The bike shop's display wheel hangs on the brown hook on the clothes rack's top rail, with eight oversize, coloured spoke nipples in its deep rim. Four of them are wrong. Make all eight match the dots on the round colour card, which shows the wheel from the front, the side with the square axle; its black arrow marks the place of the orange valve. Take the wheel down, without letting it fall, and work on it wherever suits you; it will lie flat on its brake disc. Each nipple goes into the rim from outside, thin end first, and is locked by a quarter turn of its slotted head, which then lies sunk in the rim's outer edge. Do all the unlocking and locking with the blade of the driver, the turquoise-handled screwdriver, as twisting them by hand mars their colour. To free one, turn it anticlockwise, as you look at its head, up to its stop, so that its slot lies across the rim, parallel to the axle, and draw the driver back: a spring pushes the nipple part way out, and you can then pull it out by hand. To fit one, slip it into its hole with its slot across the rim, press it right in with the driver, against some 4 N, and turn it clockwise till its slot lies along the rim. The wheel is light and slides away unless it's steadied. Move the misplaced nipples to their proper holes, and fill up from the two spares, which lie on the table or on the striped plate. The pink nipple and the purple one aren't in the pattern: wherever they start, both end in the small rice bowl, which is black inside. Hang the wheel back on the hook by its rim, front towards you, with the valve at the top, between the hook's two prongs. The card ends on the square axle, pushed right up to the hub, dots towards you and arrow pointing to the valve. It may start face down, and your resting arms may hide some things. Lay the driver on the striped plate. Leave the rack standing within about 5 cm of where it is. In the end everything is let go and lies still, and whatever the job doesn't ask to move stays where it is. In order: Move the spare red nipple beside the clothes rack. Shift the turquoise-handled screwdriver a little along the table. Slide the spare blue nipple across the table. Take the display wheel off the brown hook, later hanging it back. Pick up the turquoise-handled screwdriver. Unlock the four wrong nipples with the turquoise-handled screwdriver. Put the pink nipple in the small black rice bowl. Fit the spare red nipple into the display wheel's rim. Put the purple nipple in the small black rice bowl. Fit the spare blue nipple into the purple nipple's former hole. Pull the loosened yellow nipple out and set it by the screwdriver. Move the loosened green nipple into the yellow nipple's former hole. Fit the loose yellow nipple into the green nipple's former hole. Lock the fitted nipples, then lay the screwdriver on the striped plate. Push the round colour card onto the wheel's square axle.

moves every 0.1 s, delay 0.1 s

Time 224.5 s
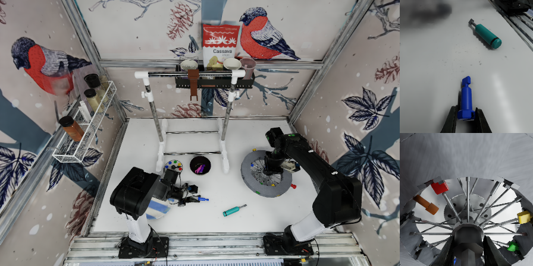C551 R586694349500600499485499401032 L503719323587548493492501400018

L500500500500500500483
L500500500500500500483
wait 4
L500495500
L500490500
L501477500
L503465501499499499490
L513462505493497498490
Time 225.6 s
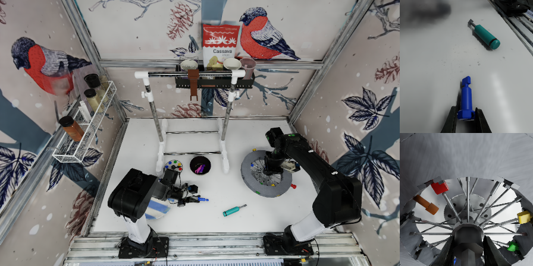C551 R586694349500600499485499401032 L502716323587549494493501400018

L521466508486495497490
L529474509479492497490
L532476512475490496490
L535475516474488495490
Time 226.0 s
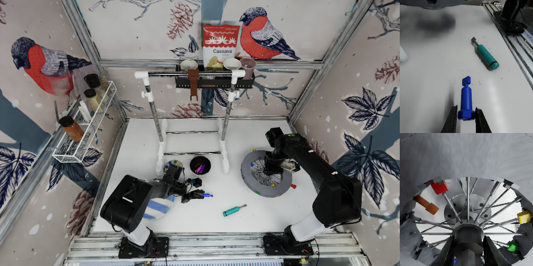C551 R586694349500600499485499401032 L510708324588546491497486401018

L538475520474487494490
L538474521474487494490
L539473521475487494490
L539471522475487494490
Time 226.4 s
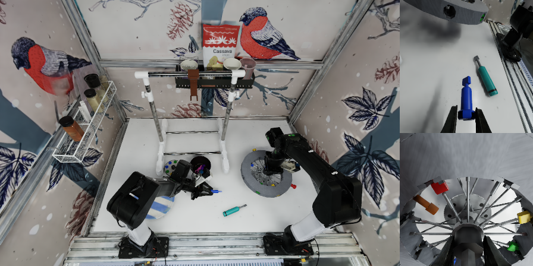C551 R586694349500600499485499401032 L520703328591541489507459409018

L538471522476487493490
L528477518483490494490
L525479517486491495490
L523479516488492495490
